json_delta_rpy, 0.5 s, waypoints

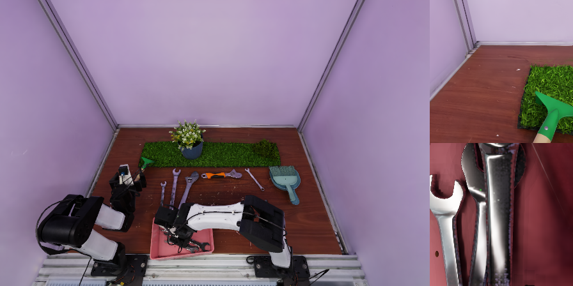R 99 70 38, 5 14 -99, 93 -37 -1, 28. L 344 335 115, 95 28 -14, 27 -96 -12, 93. Camera -132 -65 886, 65 1 -76, 1 -100 -1

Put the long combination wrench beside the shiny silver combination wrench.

{"right": {"position": {"x": -0.8, "y": 2.0, "z": -13.1}, "rotation": {"roll": -1.4, "pitch": 0.5, "yaw": 0.5}, "grip": 0.31}, "left": {"rotation": {"roll": 0.0, "pitch": -0.1, "yaw": 0.0}}}
